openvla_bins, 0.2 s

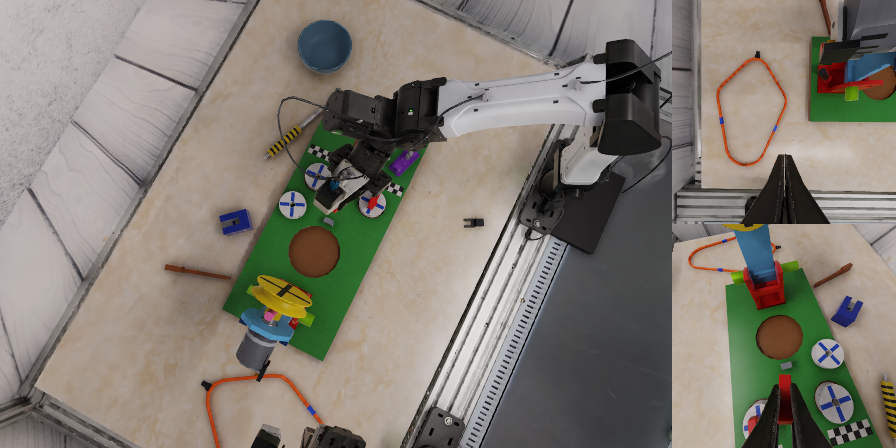R 6 -40 730, -43 63 64, -75 -64 13, 11. L -38 321 613, -37 -7 93, 44 -89 11, 0. Camera 845, 0 -13 -99

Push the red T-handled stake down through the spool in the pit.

121 114 128 105 109 135 0 128 128 128 128 128 128 0
